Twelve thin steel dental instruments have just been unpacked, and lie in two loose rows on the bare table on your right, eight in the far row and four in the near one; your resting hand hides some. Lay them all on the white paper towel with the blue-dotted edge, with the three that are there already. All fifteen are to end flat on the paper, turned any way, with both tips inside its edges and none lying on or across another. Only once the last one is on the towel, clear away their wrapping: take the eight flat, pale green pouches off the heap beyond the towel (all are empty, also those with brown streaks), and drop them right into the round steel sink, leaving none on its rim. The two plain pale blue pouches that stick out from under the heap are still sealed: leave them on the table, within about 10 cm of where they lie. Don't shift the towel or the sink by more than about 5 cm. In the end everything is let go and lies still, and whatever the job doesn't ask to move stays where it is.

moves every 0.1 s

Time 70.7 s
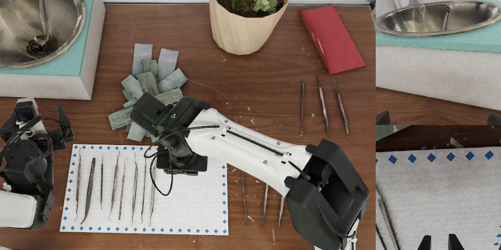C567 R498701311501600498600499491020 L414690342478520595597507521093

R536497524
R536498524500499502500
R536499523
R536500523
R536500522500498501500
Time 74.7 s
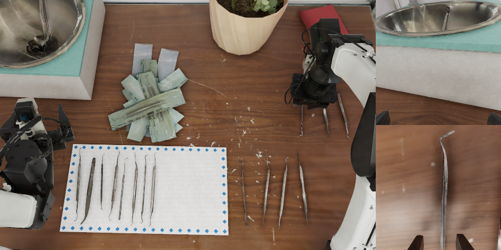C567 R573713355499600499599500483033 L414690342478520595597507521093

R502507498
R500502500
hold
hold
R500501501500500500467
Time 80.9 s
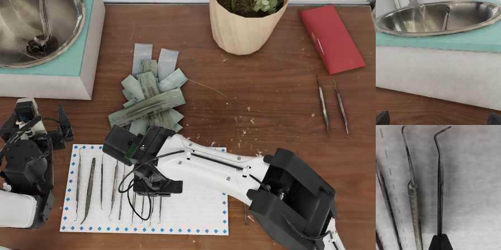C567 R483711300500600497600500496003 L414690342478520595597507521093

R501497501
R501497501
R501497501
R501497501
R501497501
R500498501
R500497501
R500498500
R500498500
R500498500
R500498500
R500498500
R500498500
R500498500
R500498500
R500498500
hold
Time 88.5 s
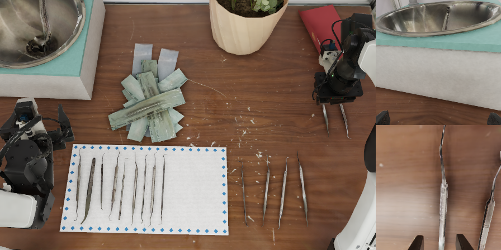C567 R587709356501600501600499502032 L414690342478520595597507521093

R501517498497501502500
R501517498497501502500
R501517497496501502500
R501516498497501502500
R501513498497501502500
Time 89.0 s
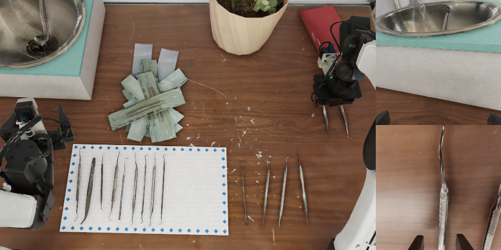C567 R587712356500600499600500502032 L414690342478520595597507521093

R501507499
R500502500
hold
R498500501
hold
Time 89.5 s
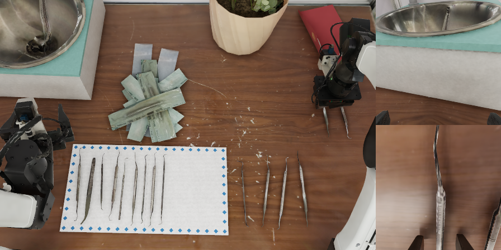C567 R588713355500600498600500501032 L414690342478520595597507521093

hold
hold
hold
hold
R500499501500500500468
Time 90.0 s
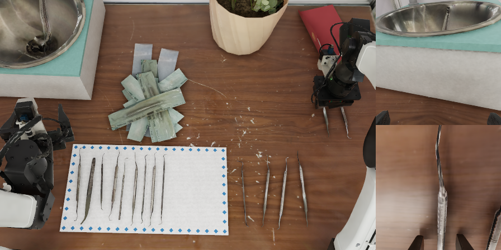C567 R587713355499600498600501501023 L414690342478520595597507521093

R500499500500500500468
R500499500500500500486
R500499500500500500495
R500499500500500500495
R500499500500500500495
R500486500
R500473500
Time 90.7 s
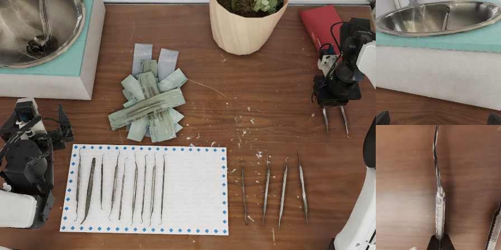C567 R587712356499600498600501501005 L414690342478520595597507521093

R494462496
R488457491
R476463481
R466466477
R458474474
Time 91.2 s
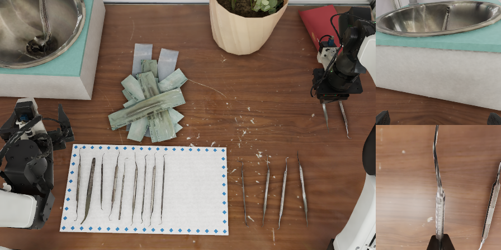C567 R582703353499600497600501502005 L414690342478520595597507521093

R456484471
R459491471
R461493475502504500495
R461492478503504500496
R461490481505504500496
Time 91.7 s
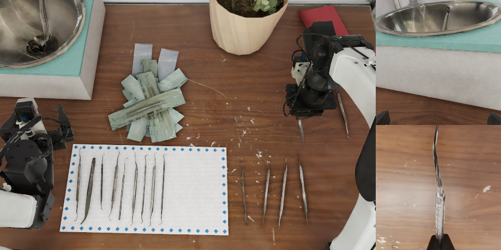C567 R565702342499600494600501503005 L414690342478520595597507521093

R461490482505504500495
R461491480504504500495
R461492480504504500496
R462493479504504500496
R462493479504504500496
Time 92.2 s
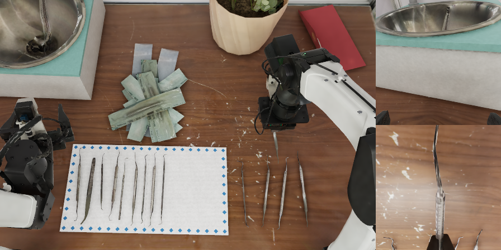C567 R549702334500600494600500502005 L414690342478520595597507521093

R462493479504504500496
R462493479504505500496
R463494478504505501495
R463494478504505501495
R463493478504505501495
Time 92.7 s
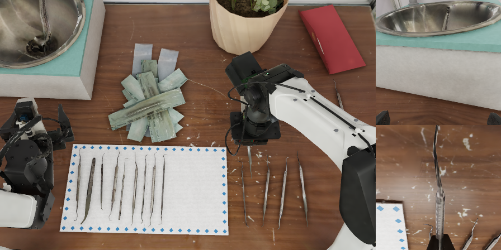C567 R533702325500600495600500502006 L414690342478520595597507521093

R463493479504505501495
R463494478503505501495
R464494479503505501495
R463494479503505501495
R462494480503504501495
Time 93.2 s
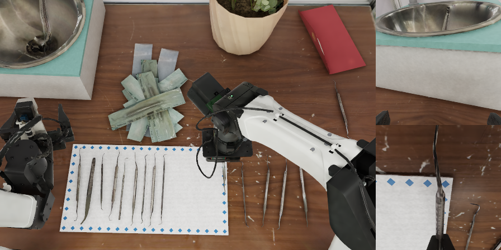C567 R517702315500600496600500501006 L414690342478520595597507521093

R460495481503504501495
R461497481502505500495
R462500480501505499495
R463500479501505499495
R465499478501505499495
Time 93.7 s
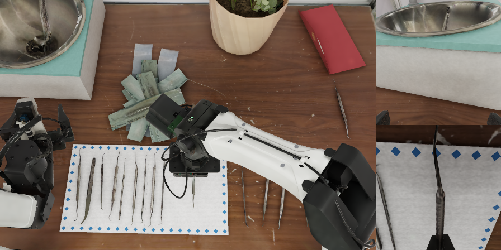C567 R500702307498600497600502500006 L414690342478520595597507521093

R478498485501504499495
R482501487501504499495
R485504488501504498495
R483506488501503498495
R487504490
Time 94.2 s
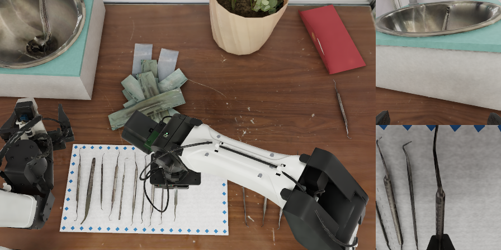C567 R491704302499600497600501498006 L414690342478520595597507521093

R493506494
R497508499
R498511500
R498513499
R500513498
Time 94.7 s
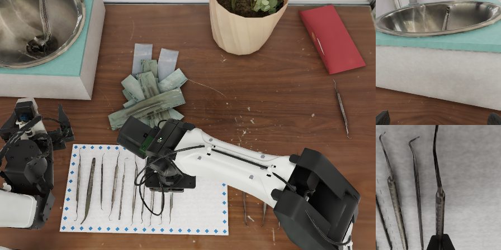C567 R489706302499600497600501496006 L414690342478520595597507521093

R500513497
R500512497
R500512497
R501509497
R502507497
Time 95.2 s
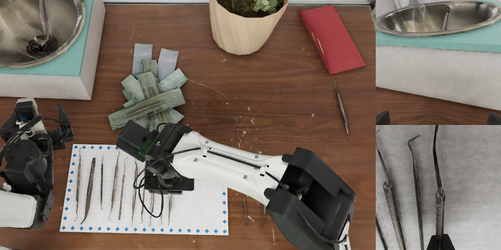C567 R489710301498600497600502496006 L414690342478520595597507521093

R502504498
R502504498
R503504497
R503503497
R503503498
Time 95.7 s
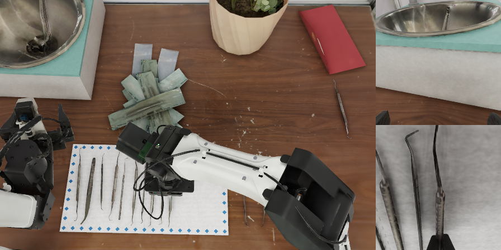C567 R489711300499600497600501497006 L414690342478520595597507521093

R502501500
R501500502
hold
hold
hold
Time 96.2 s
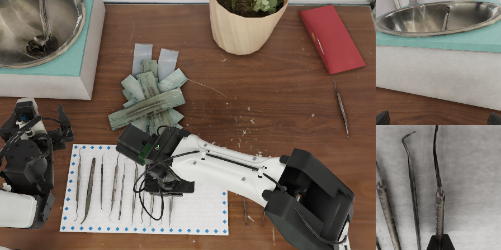C567 R489711301500600498600500496006 L414690342478520595597507521093

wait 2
R500501500
R500503500
R500503500499500500514
R499502500499500500511
R499502500500500500509
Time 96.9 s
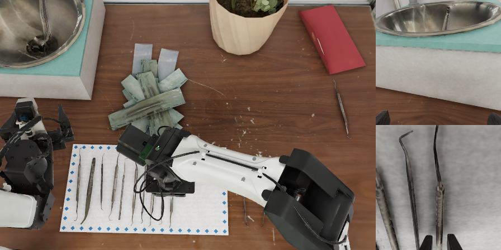C567 R489711301500600498600500496016 L414690342478520595597507521093

hold
hold
hold
R501489500
R502476501
R511467505
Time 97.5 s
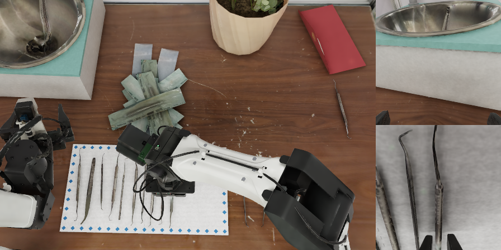C567 R489710300501600498600499496016 L414690342478520595597507521093

R519460510
R531466514
R539472520500498502500
R544482520500497501500
R546489518499496500500
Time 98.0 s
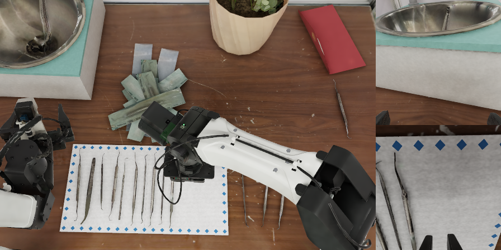C567 R501703307501600498600499494016 L414690342478520595597507521093

R543491516500495501500
R541490517500495502500
R539488519501494503505
R536488521502494503505
R536489521502494503505
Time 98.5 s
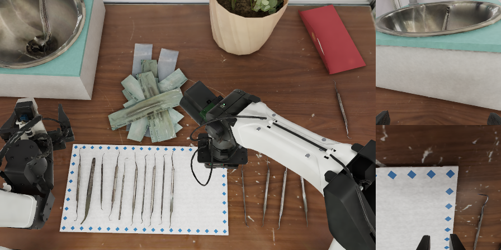C567 R518703314502600496600498495021 L414690342478520595597507521093

R537490520502494503500
R537490520502494503500
R538491520503494503500
R537490521503494503500
R538491521503494503500
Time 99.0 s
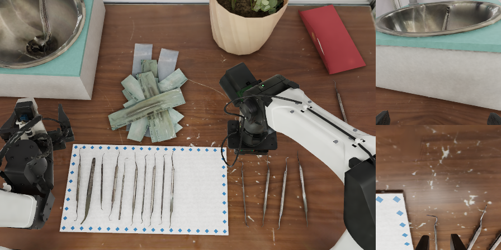C567 R534703321502600495600498496022 L414690342478520595597507521093

R537490521503494503500
R538490520503494503500
R537490520503493503505
R537490521503493502505
R537490522503493502500
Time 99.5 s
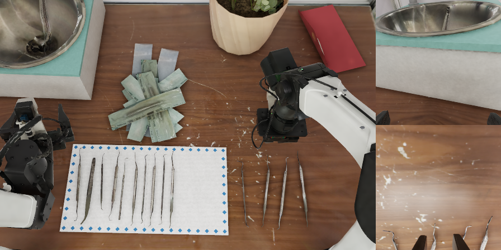C567 R550703328501600496600499498027 L414690342478520595597507521093

R536490524503494502500
R537492524502494502500
R538495522501494501500
R539496520500494501500
R539495519500494501500
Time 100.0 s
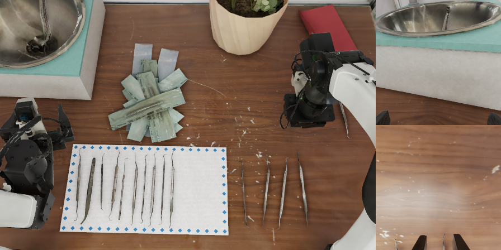C567 R566702338500600498600500499027 L414690342478520595597507521093

R539495519500494501505
R539495518500494501505
R539495518500494501505
R539495518500494501500
R539495518500494501500
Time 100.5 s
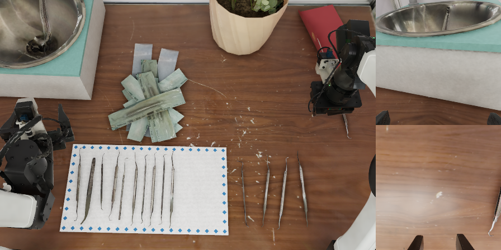C567 R582702346500600499600500501033 L414690342478520595597507521093

R539495517499494501500
R538497516499494501500
R537498514499494502500
R525498508499495502500
R517506504499496502500
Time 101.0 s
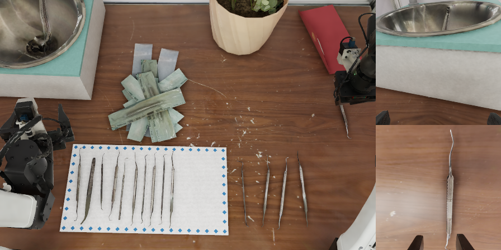C567 R596703353500600499600500504033 L414690342478520595597507521093

R510512502499496502500
R509515503499497502500
R508516504
R507514504
R505511503
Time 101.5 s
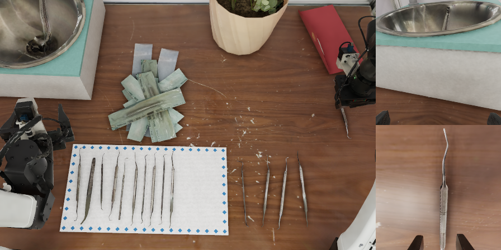C567 R598708353500600497600500506033 L414690342478520595597507521093

R503511502
R503511501
R503511501
R503511501
R503509500
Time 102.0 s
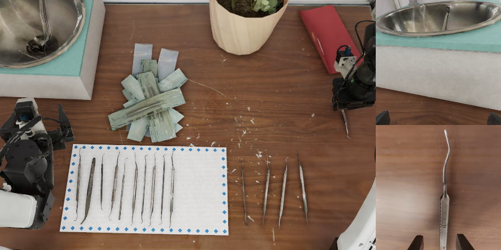C567 R598712353500600497600500506033 L414690342478520595597507521093

R503506500
R503503500
R503502500
R503502500
R502502500
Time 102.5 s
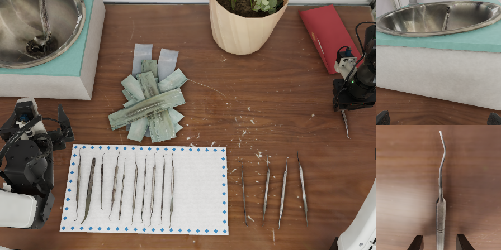C567 R599713353500600498600500506033 L414690342478520595597507521093

hold
hold
R498499500
hold
hold
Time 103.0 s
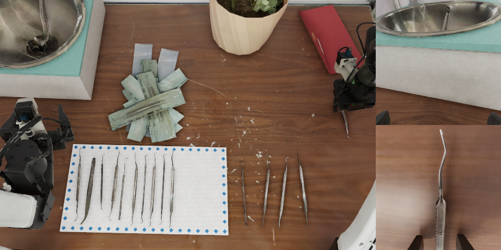C567 R599713353499600498600501507033 L414690342478520595597507521093

hold
hold
R500499500500500499467
R500499500500500499467
R500499500500500499486
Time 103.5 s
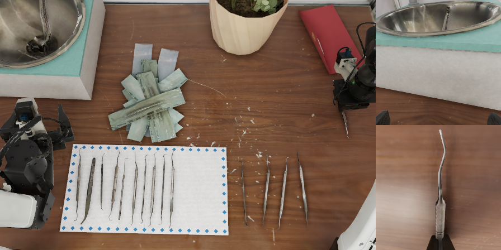C567 R599713353498600498600502507006 L414690342478520595597507521093

R500499500500500499495
R500499500500500499495
R500499500500500499495
R500486500
R500473500
R495461497
R490452496
R479456489
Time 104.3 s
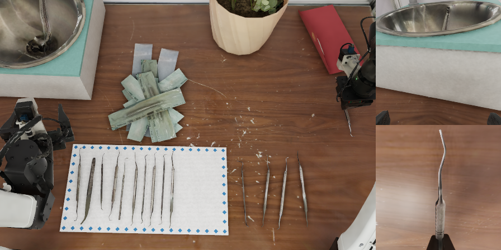C567 R598707352499600496600502507006 L414690342478520595597507521093

R468462484502502500495
R460474480
R458485477500503500495
R459492479500504500495
R460492483502504500495
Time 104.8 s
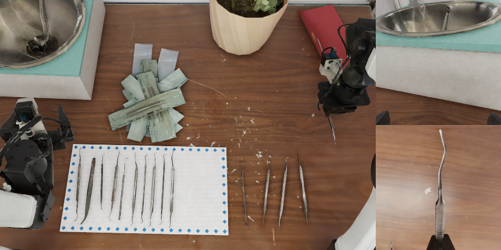C567 R583702343499600494600502508006 L414690342478520595597507521093

R461491485504505500495
R462489487505505500495
R461490488505505500495
R461491488505505500495
R460492487504505500495
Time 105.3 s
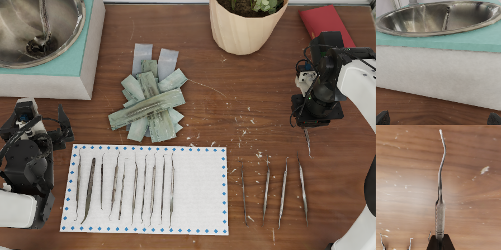C567 R567702335500600494600501507006 L414690342478520595597507521093

R460492486504505500495
R461492487504506501495
R461492486504506501495
R461492486504506501495
R460492485504506501495
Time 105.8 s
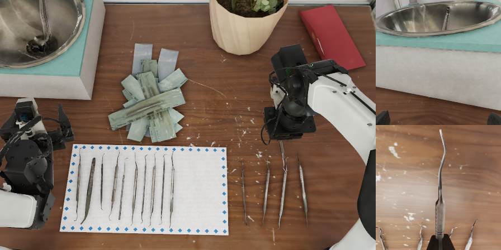C567 R551702328501600494600500506006 L414690342478520595597507521093

R460493484504506501495
R460493484504506501495
R460493485504506501495
R460493485504506502495
R461493485503507502495
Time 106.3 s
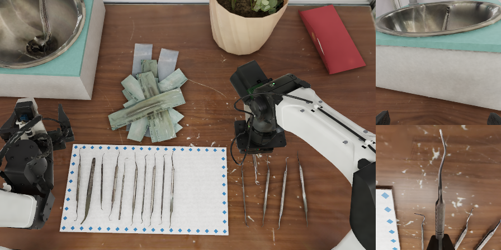C567 R537702321501600495600499505006 L414690342478520595597507521093

R461493484503507502495
R460493484503506502495
R459493484503506502495
R458494485503506502495
R457494487503507502495
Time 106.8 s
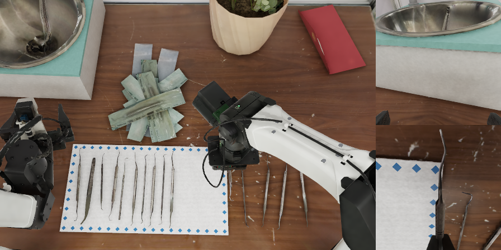C567 R520702311501600497600499503006 L414690342478520595597507521093

R456495488502506502495
R457497487501506501495
R457498485501506501495
R459497483501506501495
R472497489500506501495
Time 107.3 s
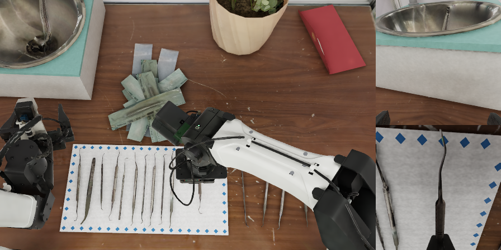C567 R504702304500600498600500501006 L414690342478520595597507521093

R476500491500506500495
R478503492500505500495
R477505491500504500495
R482503492
R487505498501503501495
